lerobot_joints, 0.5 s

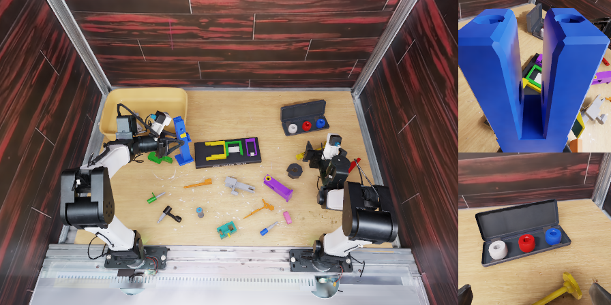R joints -8 90 18 59 -6 3, 385 -337 112, 97 -2 -23, -4 -100 -8, 95. L joints 3 95 54 -8 61 25, 376 180 152, 36 -86 -37, -81 -48 33, 34. Camera -137 -15 981, 49 2 -87, 2 -100 -1
{"right_j1.pos": -8.0, "right_j2.pos": 90.1, "right_j3.pos": 17.6, "right_j4.pos": 59.2, "right_j5.pos": -6.1, "right_j6.pos": 3.0, "right_grip.pos": 100, "left_j1.pos": 2.7, "left_j2.pos": 94.9, "left_j3.pos": 53.8, "left_j4.pos": -8.4, "left_j5.pos": 61.3, "left_j6.pos": 25.2, "left_grip.pos": 36}

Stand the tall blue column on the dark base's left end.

{"right_j1.pos": -8.0, "right_j2.pos": 90.1, "right_j3.pos": 17.6, "right_j4.pos": 59.2, "right_j5.pos": -6.1, "right_j6.pos": 3.0, "right_grip.pos": 100, "left_j1.pos": -1.2, "left_j2.pos": 109.0, "left_j3.pos": 68.8, "left_j4.pos": -18.0, "left_j5.pos": 72.1, "left_j6.pos": 54.7, "left_grip.pos": 0}
